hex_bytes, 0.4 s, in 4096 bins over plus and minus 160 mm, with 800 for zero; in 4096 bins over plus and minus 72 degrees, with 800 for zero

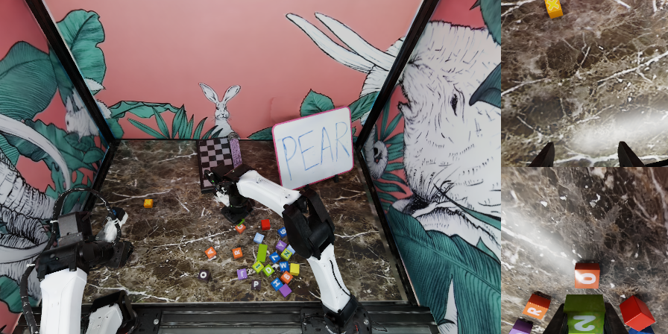R -23 839 442, -1 100 0, 68 0 73, 29. L -359 761 304, 9 88 47, 98 1 -20, 54. Camera 910, 2 78 63, 100 -2 0

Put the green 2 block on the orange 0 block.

8067F981A8017F97FECC48008008008008008006B2
